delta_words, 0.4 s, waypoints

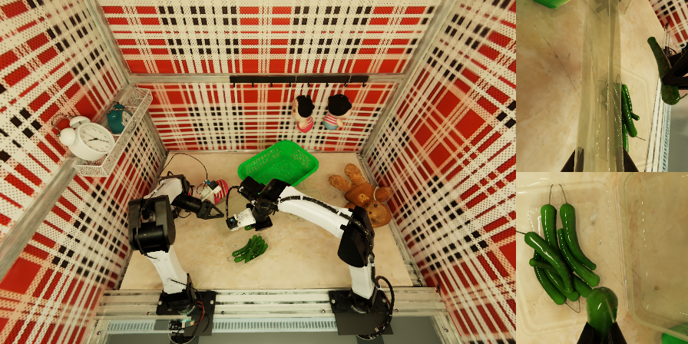R -15 742 352, -26 96 0, -37 -10 92, 11. L -151 762 409, 85 52 -8, 36 -68 -63, 27. Camera 880, 0 77 64, 100 -1 0

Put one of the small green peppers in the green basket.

R right 46 up 42 away 116 tipaway 7 cw 13 tipleft 1 close 1 L right 0 tipaway 0 close 1
